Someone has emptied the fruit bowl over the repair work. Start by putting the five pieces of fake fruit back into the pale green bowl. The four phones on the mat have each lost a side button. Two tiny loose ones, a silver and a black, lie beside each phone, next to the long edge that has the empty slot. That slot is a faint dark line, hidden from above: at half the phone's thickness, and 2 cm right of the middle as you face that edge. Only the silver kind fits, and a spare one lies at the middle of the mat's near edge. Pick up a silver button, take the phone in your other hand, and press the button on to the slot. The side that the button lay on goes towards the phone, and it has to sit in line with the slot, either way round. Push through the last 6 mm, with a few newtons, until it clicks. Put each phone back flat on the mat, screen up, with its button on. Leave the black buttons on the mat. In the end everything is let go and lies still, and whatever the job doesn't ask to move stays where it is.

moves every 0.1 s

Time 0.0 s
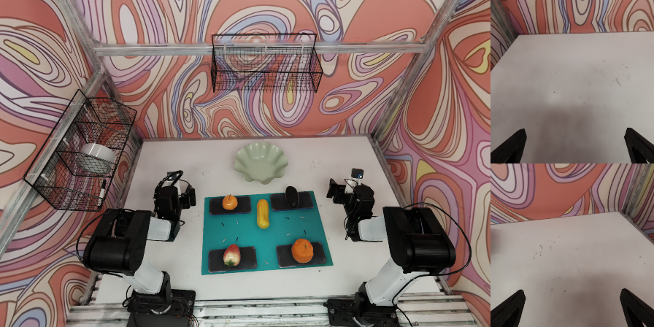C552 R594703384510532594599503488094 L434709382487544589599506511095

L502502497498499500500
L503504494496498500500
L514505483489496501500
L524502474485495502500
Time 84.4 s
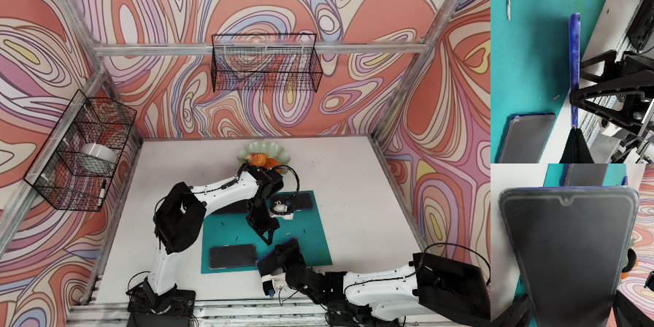C552 R528716319459558570469419550076 L518702323527583451543444429001

R502499504
R502499504
R502499504
R502499504 L499499499
R502499504 L499500497
R502499504 L499502495
R502499504 L500502495
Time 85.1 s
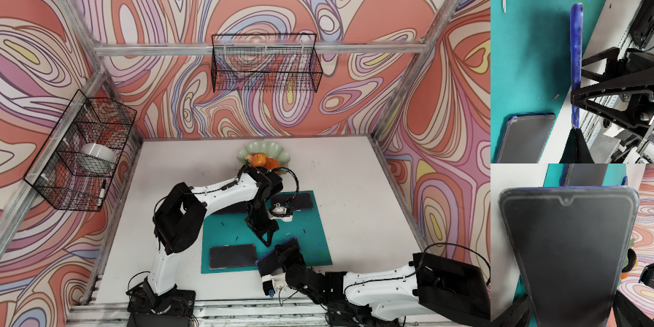C552 R528716319459558570470419550076 L518704322526583450543444429001

R502499503 L502501497
R502499504 L503500499
R502499504 L502499500
R502499504 L501498500
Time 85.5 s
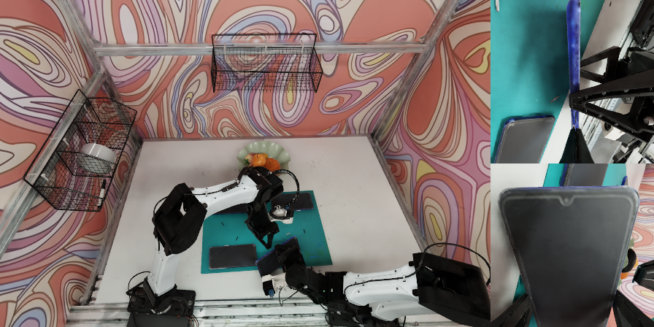C552 R528716319459558570470419550076 L518705321526583450542444429001

R502499504 L501497501
R502499504 L501496501
R502499504 L501496501
R502499504 L501497501
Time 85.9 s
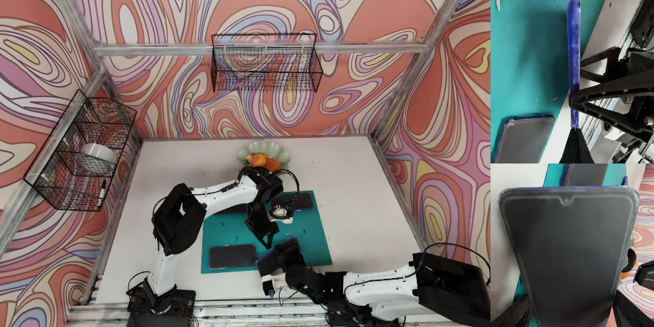C552 R528716319459558570470419550076 L518704321527583451542444429001

R502499504 L501498501
R502499504
R502499504
R502499503
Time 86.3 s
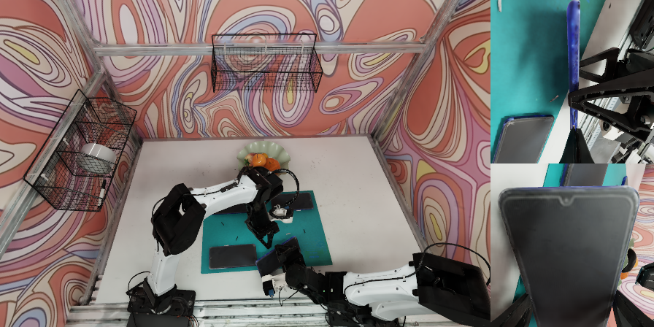C552 R528716319459558570470419550076 L518704321527583451543444429001

R502499504 L501500500
R502499504 L501501500
R502499504 L501502499
R502499504 L501504497
R502499503 L501505496
R502499504 L500507495
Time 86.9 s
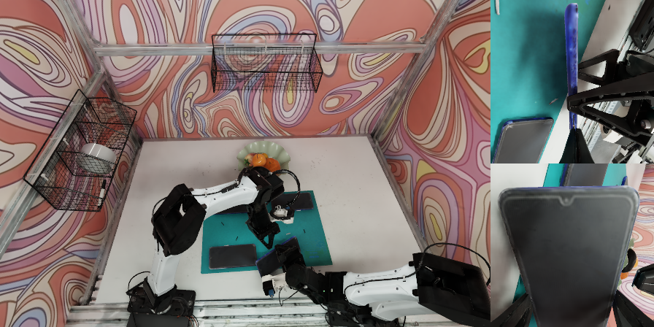C552 R528716319459558570470419550076 L519705321527583451542444429001

R502499504 L500507495
R502499504 L501508495
R502499504 L501509494
R502499504 L501510493500501501499
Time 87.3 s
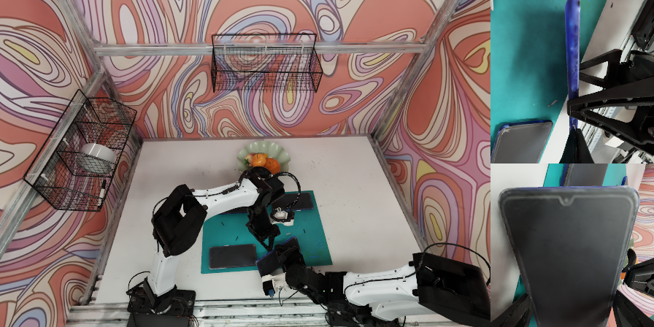C552 R528716319459558570470419550076 L519706320528583451543444429001

R502499503 L499514489498502503499
R502499504 L498519485497503505499
R502499504 L496524481496504506499
R502499503 L495528477495505508499
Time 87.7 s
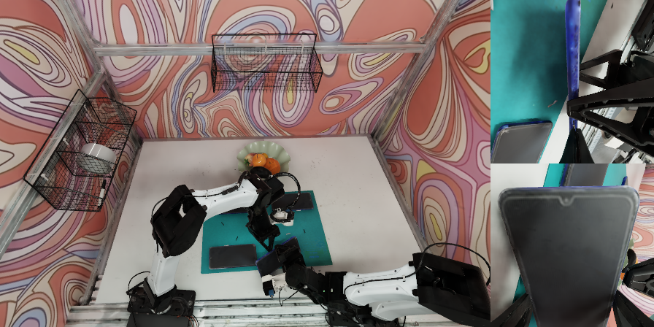C552 R528716319459558570469419549076 L519706320528583452543444429001

R502499503 L494532474494505509499
R502499504 L493535471493506510499
R502499504 L493535471493506510499
R502499504 L492532473492506510499
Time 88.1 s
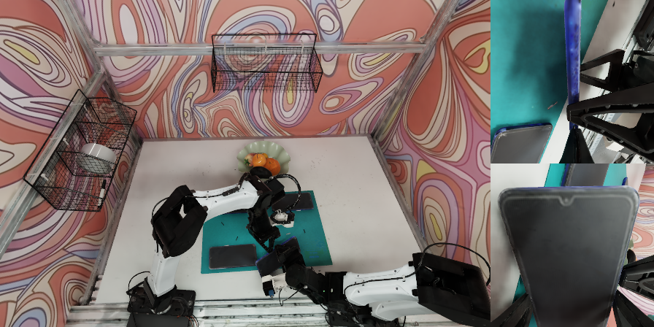C552 R528716319458558570469419549076 L519707319528583452543445429001

R502499504 L494526478494504508499
R502499504 L496520484496503506499
R502499504 L499514489497502503499
R502499504 L501508495499501501499
R502499504 L502507495
R502499504 L502507496499501501499
R502499504 L501507496
R502499504 L502507495
R502499504 L502507495
R502499504 L502507495
R502499504 L501507495
R502499504 L501507495
R502499504 L501507495
R502499504 L501507495
R501499502 L501505497
R500499500 L501503498
R500499499 L500499500499501501531
R500499500 L499496502500501500531
R500499499 L498494504500501501521
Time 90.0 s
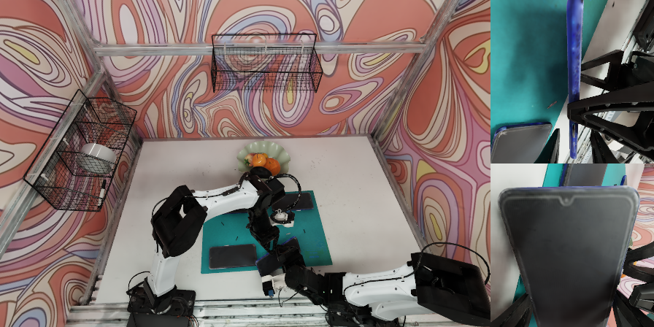C552 R528716319459557571470418549076 L519707319527583452543445429030

L498493505
L497492506
L496493506
L496495505
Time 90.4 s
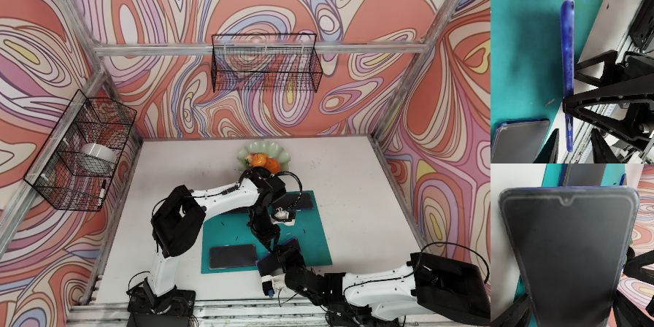C552 R528716318460557572471418549076 L519704320527583452543445428031

L495496505
L495497505
L496498505
L496499505
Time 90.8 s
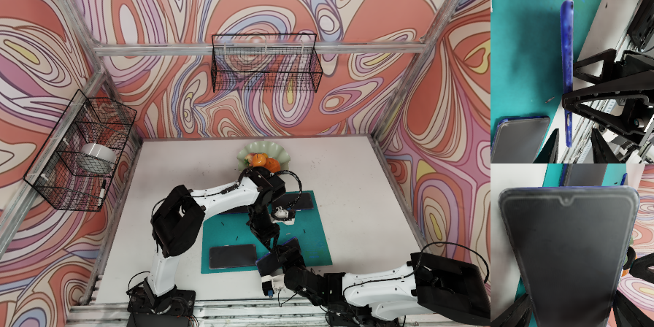C552 R528716318460557572470418549076 L519703320527583451543445429031

L497499505
L497500505
L497500505
L497501504
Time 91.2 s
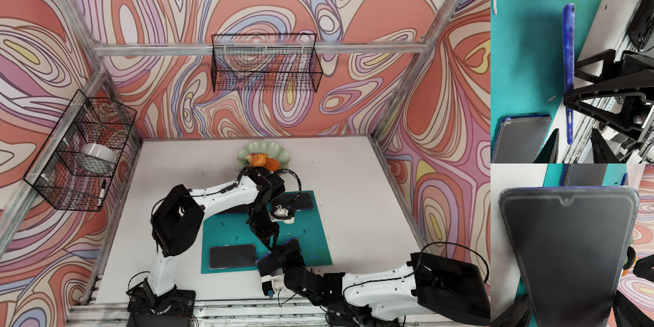C552 R528716318461558572470418549076 L519703321527583452542445428031

L498502502
L499502500
L500502500
L500503500
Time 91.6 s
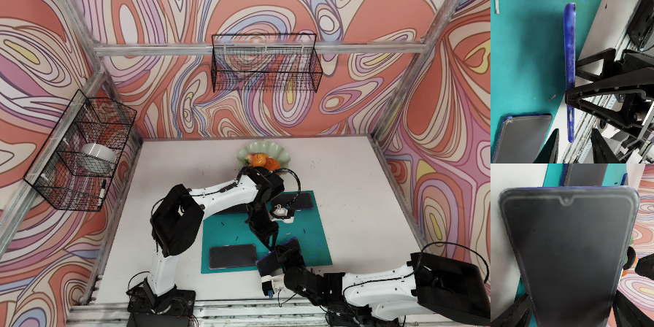C552 R528716318461558572470418549076 L518703321527583451542445428031

L500503500
L500503500
L500503500
L500503500
L500503500
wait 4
L497498501
L495495502499501501500
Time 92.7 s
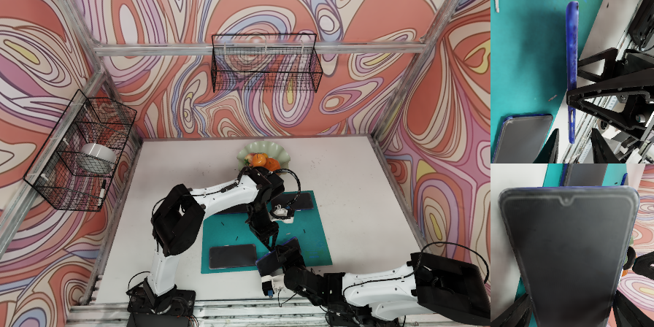C552 R528716318461558572470418549076 L518703321526583451542445428031

R502496500500500498490 L484497519507507501506
R505493499499500496490 L474500537514512501506
R510483497496500493490 L460509556521517503525
R515472496493500492490 L451517565525520505523
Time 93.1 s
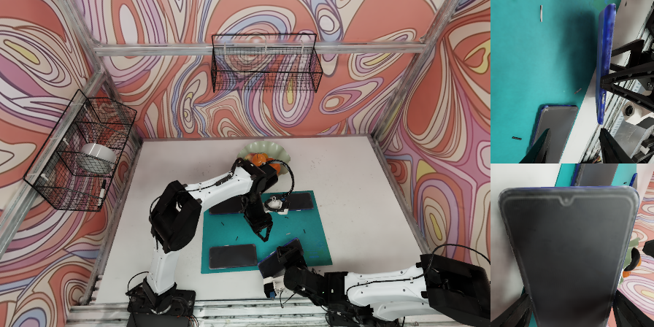C552 R530716317464563568463423552076 L511703333522589461536455418053

R516473495482503494490 L448521568526522507533
R516480495472506496490 L449522570527524508522
R523495498464512495490 L453521569526524508523
R527504498460514494490 L455520569525523508512
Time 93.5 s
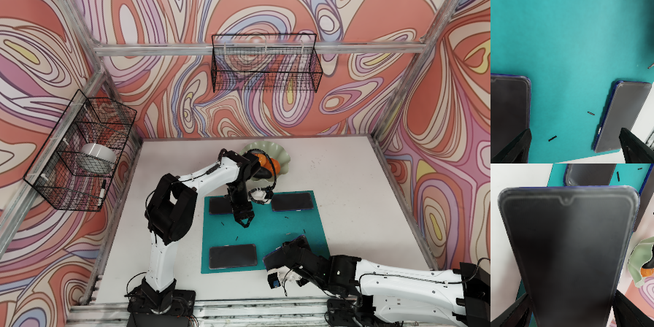C552 R536710317474582551464442573076 L495710353510597480522478405088

R526508500461515493490 L461517561521520508506
R522507502463516493490 L466514554518517508500
R518508505467516493490 L474511540514513506500
R517509508470516493490 L480507530511510505500
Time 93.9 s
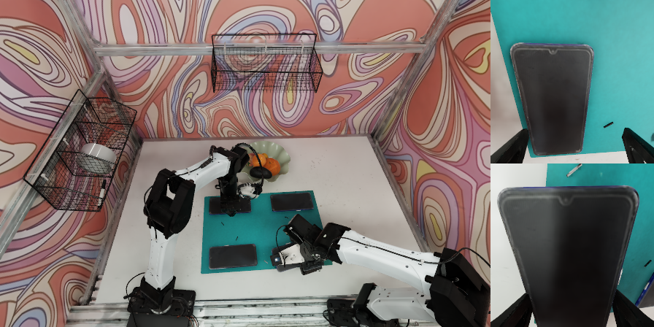C552 R544714320493598520477479595076 L485715367501600494508494401091

R513510512476514494490 L487503520507506503500
R509509515481512495490 L491503512504504502500
R506508511487508497490 L495503507502502501500
R504508506491505499490 L496502505
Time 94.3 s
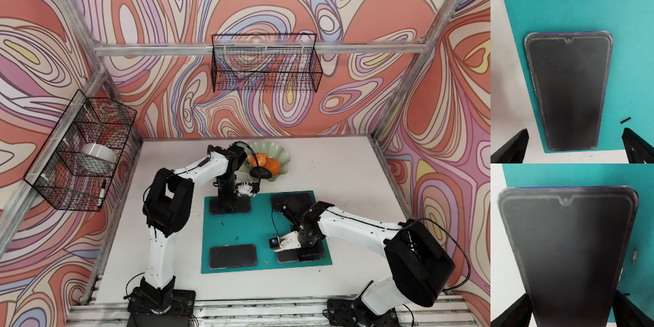C552 R547719325501600501490499599076 L483715370500600497504497400091

R504505501495502500490 L497501504
R503502499497501500490 L497501504
L497501503
R502498500 L497501503
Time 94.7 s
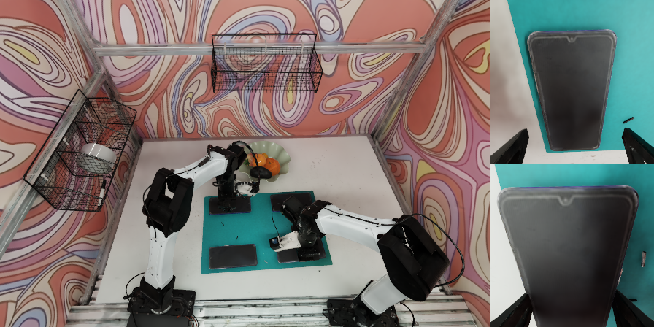C552 R548721324502600499491502600076 L483715371500600498504498400091

R502498500 L498501501
R502498500
R502498500
R502498500
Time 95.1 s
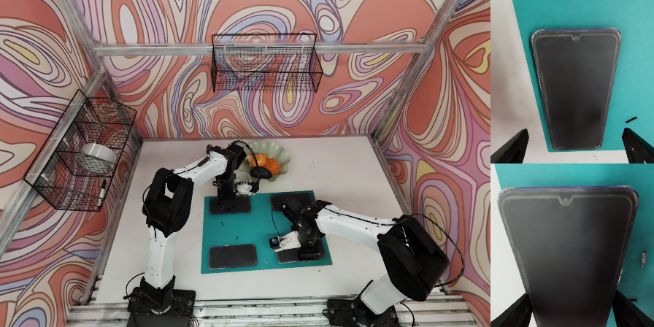C552 R548721324502600498491502600076 L482715372500600499504499400091

R501499500
hold
R499503502500500501490
R498507503501499502490
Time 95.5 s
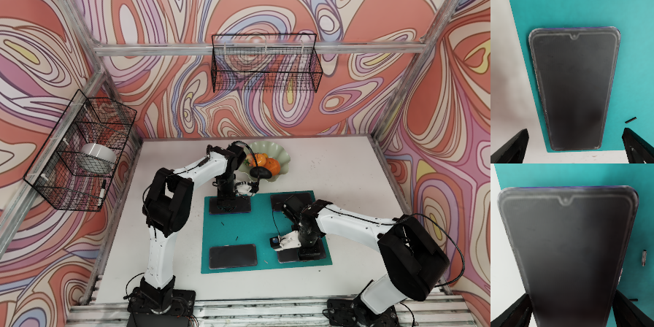C552 R548721324502600498492502600076 L482716371499600499504499400091

R499511502501499501490
R500514500500499500490
R501512498
R501509498
